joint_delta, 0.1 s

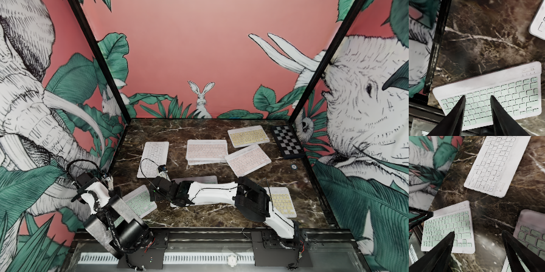R joints 76 133 103 -16 14 49, 199 270 73, 42 58 -70, 43 -80 -41, 80. L joints 54 71 39 -48 6 30, 149 465 57, 20 8 -98, 37 -93 0, 42. Camera -132 60 869, 64 -1 -77, 0 -100 1

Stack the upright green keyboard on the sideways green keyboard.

R514561585480494468501 L646498506449577588515
